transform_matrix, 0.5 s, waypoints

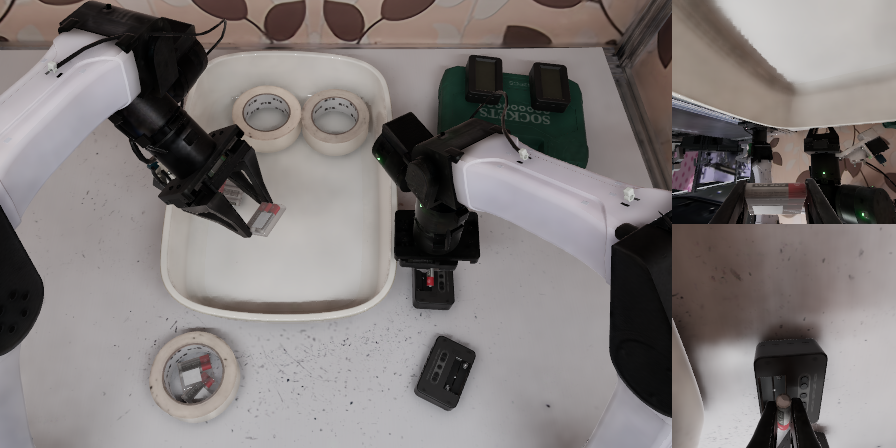R 296 -163 51, -1 -11 -99, -11 -99 11, 9. L 313 69 170, -36 -61 -71, 87 -50 -1, 41. Camera 0 2 729, 47 -5 -88, -4 -100 4
right matrix: 0.994 -0.108 -0.007 0.296 -0.108 -0.988 -0.111 -0.163 0.005 0.111 -0.994 0.051; gripper: 0.009
left matrix: 0.352 0.866 -0.355 0.313 0.617 -0.500 -0.608 0.069 -0.704 -0.005 -0.710 0.170; gripper: 0.041

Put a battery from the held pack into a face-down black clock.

right matrix: 0.994 -0.109 -0.003 0.298 -0.109 -0.989 -0.105 -0.161 0.009 0.104 -0.994 0.038; gripper: 0.000
left matrix: 0.350 0.867 -0.355 0.313 0.618 -0.498 -0.608 0.069 -0.704 -0.006 -0.710 0.170; gripper: 0.025
